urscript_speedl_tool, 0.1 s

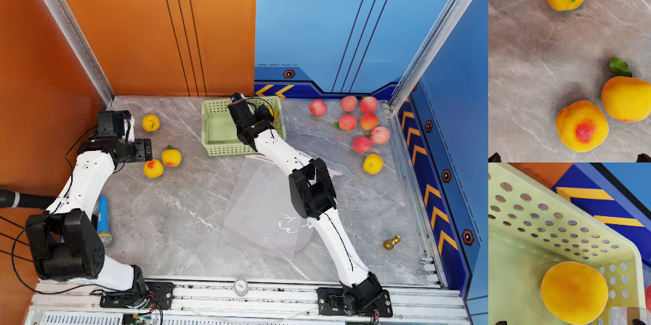R 43 842 694, 23 55 80, 77 -61 19, 75. L -344 778 506, -5 84 54, 100 0 9, 82. Camera 933, -1 86 51, 100 1 0

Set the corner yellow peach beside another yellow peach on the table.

speedl(in_tool([-0.045, -0.009, 0.078, 0.02, -0.07, -0.05]), a=5) # right
rq_move(46) # right
speedl(in_tool([0.000, 0.000, 0.000, 0.00, 0.00, 0.00]), a=5) # left
rq_move(29) # left
